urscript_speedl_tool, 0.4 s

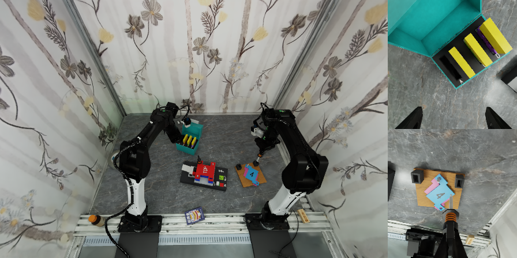R 362 716 433, 3 100 -9, 94 0 33, 7. L -106 754 559, 17 96 22, 49 11 -87, 78. Camera 908, 0 78 63, 100 0 0

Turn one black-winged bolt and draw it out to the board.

speedl(in_tool([0.008, 0.023, 0.028, -0.01, 0.00, 0.11]), a=5) # right
rq_move(255) # right
speedl(in_tool([0.000, 0.000, 0.000, 0.00, 0.00, 0.00]), a=5) # left
rq_move(47) # left
